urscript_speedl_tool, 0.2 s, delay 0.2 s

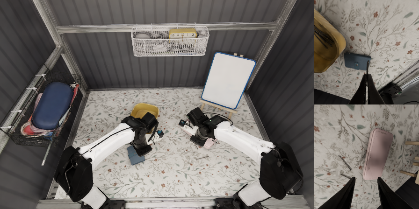R 195 783 409, 4 94 34, 55 -31 78, 49. L -89 777 333, 3 100 5, 50 3 -87, 2. Camera 890, -2 78 62, 100 2 0

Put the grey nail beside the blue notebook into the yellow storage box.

speedl(in_tool([0.020, -0.021, 0.138, 0.40, -0.03, -0.56]), a=5) # right
rq_move(142) # right
speedl(in_tool([0.116, -0.228, 0.044, -0.01, -0.03, -0.43]), a=5) # left
rq_move(255) # left
